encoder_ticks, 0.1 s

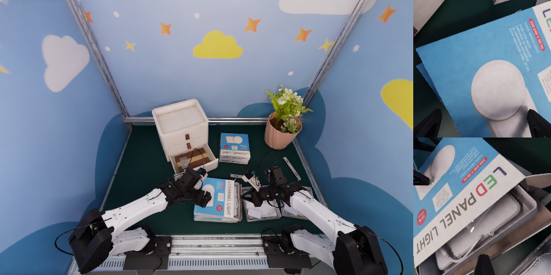R joints 17 62 32 -33 -43 -12, 181 -125 108, 11 75 -65, 68 -53 -50, 0. L joints -46 68 41 -28 7 -19, 195 72 111, 31 -48 -82, -54 -80 26, 92. Camera -127 59 897, 65 -1 -76, 0 -100 1
2246,2757,2412,1676,1556,1906,0,1520,2822,2516,1731,2123,1829,92

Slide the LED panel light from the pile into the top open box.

2240,2753,2393,1690,1528,1890,0,1522,2840,2497,1700,2110,1836,93
